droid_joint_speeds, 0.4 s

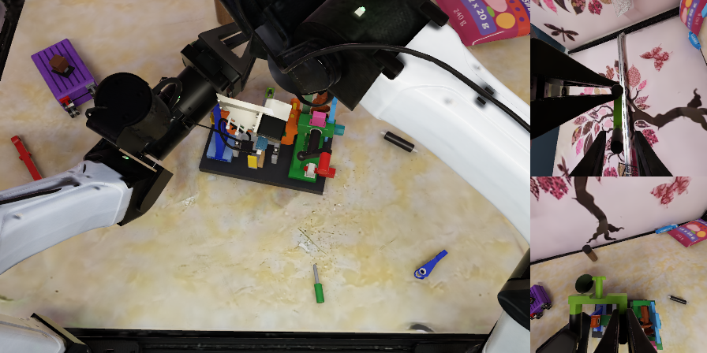R joints 48 109 120 -64 39 50, 378 -27 308, 78 -7 -62, -19 -97 -13, 11. L joints -31 92 44 62 13 103, 379 32 294, 69 -68 23, 37 6 -93, 33. Camera -2 12 712, 41 1 -91, 1 -100 -1

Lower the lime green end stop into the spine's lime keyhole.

[0.00, 0.00, 0.00, 0.00, 0.00, 0.00, 1.00, 0.00, 0.00, 0.00, 0.00, 0.00, 0.00, 1.00]
